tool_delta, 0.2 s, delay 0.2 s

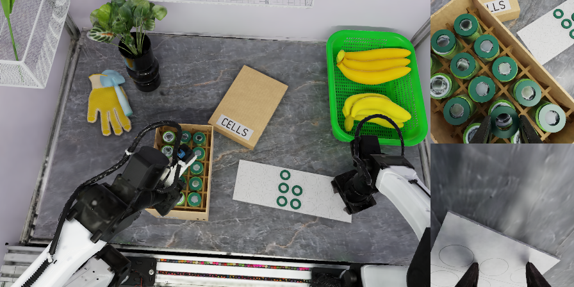R 360 883 155, -1 100 -9, 36 -9 -93, 50. L -90 722 167, 38 84 38, 70 1 -71, 30. Camera 901, 0 94 34, 100 0 0

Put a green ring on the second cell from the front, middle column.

R497503502499499501501 L495500512499494500496
